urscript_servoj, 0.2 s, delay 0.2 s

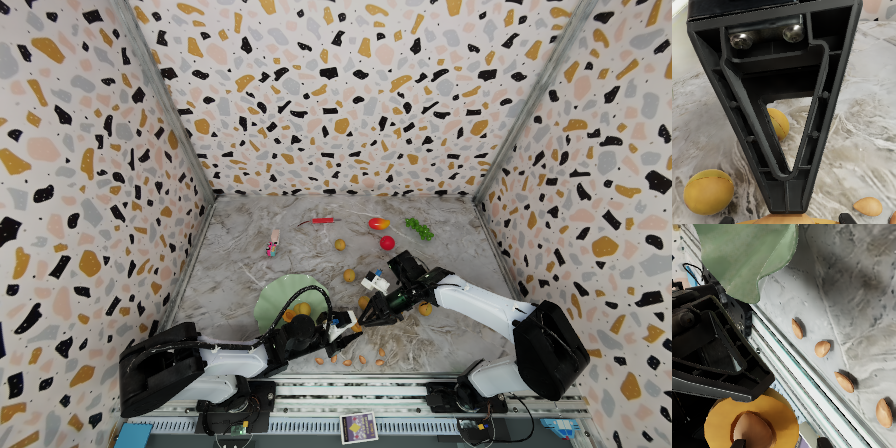R joints 35 83 49 -36 -54 29, 157 -35 124, -28 77 -57, 14 -56 -82, 30. L joints -62 72 12 44 4 7, 147 -4 117, 39 -88 -27, -92 -37 -10, 45. Camera -137 54 876, 65 -1 -76, 0 -100 1
servoj([0.6052, 1.4528, 0.8514, -0.6236, -0.9347, 0.5019]) # right
rq_move(173) # right
servoj([-1.0891, 1.2634, 0.2055, 0.7727, 0.0688, 0.1208]) # left
rq_move(131) # left

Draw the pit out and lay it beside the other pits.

servoj([0.6064, 1.4365, 0.8575, -0.6203, -0.9485, 0.4975]) # right
rq_move(175) # right
rq_move(136) # left
